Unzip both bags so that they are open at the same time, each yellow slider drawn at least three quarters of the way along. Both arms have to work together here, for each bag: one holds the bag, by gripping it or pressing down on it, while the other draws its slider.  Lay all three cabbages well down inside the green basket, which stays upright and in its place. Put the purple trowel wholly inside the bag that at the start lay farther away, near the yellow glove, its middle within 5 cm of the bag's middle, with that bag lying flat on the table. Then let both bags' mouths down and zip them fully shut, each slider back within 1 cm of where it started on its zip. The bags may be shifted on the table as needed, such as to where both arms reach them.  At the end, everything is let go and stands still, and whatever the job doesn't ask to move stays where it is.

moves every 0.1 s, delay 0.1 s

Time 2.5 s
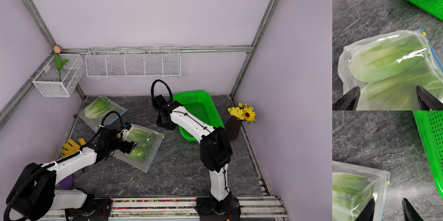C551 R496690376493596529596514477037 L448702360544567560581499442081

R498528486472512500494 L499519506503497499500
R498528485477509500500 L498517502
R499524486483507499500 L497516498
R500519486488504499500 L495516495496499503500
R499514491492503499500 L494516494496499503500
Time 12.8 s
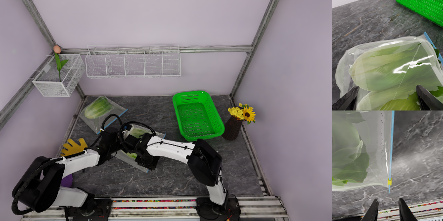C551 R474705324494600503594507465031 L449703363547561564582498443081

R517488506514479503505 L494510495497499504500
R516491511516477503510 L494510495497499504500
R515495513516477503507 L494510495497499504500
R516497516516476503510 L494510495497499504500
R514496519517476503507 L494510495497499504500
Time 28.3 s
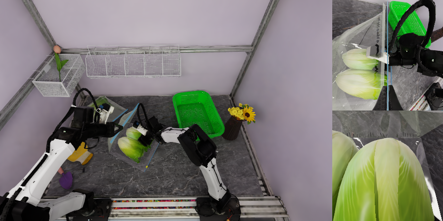C551 R458717374435570530541499591069 L443663355560562550580450466003

R503507496498500498490
R503506496497500498490
R500494498497500498490
R497482501497500498490
R506465496498500498490
R514449491
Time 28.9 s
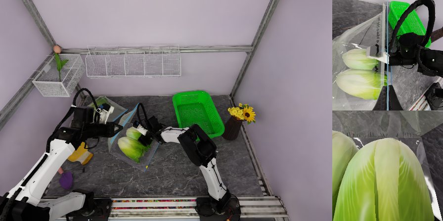C551 R458716374437572528541501591069 L443663355560562550580450466003

R529440486
R539434484502500502490
R544432486505499505490
R546435489506499505490
R546439487506498505490
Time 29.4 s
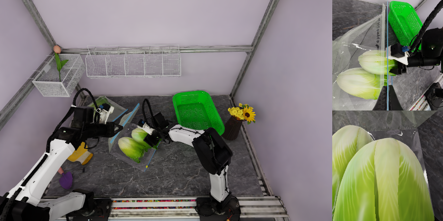C551 R473702365440576525543504590069 L443663355560562550580450466003

R544441485506498504490
R528453489506497504490
R513464495506497504490
R502476500506497504490
R500481502505497504490
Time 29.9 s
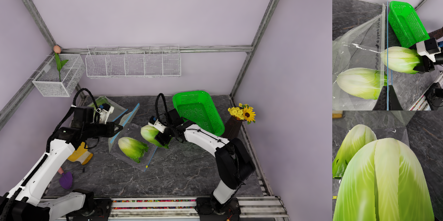C551 R485692361439575526543504590069 L443663355560562550580450466003

R499479503506498504490
R497477505507498505490
R497477505507498504490
R497480505506499504490
R497485505505500503490
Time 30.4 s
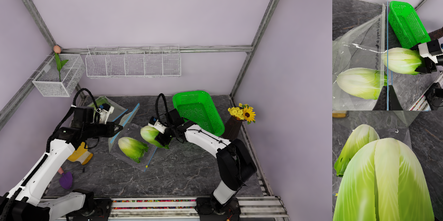C551 R485690360438574525541503591069 L443663355560562550580450466003

R498490506503500502490
R498493506
R498495505
R498497504
R499499502
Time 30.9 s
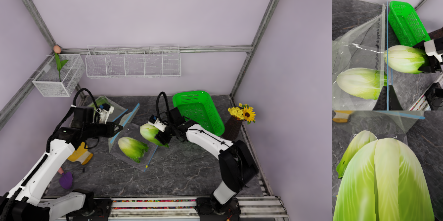C551 R484687361436572527541501591069 L443663355560562550580450466003

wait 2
R500502500
R500503500
R500502500
R500502500
R500502500
R500502500
R500502500
R512497507501506499490
R524491515501511498490
R535486521502515497490
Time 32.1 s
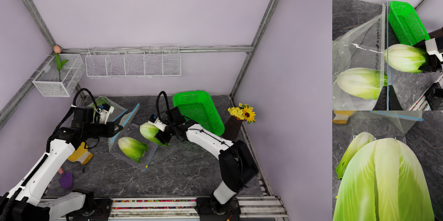C551 R486687363437572530543500590069 L443663355560562550580450466003

R540484525503518496490
R541482526503519496490
R540485526503519495490
R540491527502519495490
R540495527501519494490
